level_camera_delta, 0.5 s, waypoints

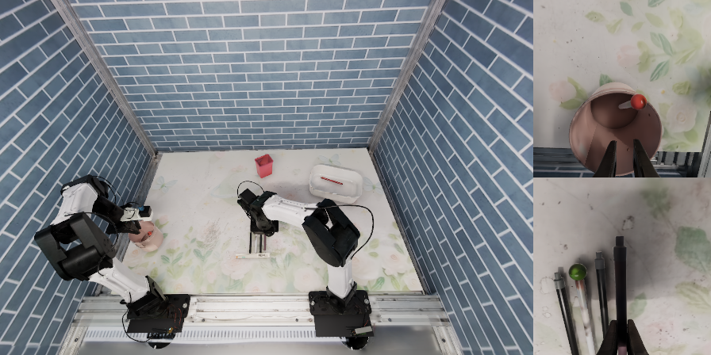R -32 845 393, 0 99 13, 100 0 -1, 8. L -502 763 366, 29 95 -5, 12 -9 -99, 18. Camera 882, -2 79 62, 100 3 0

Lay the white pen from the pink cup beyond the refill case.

R506519501499500497495 L500500500500500500501
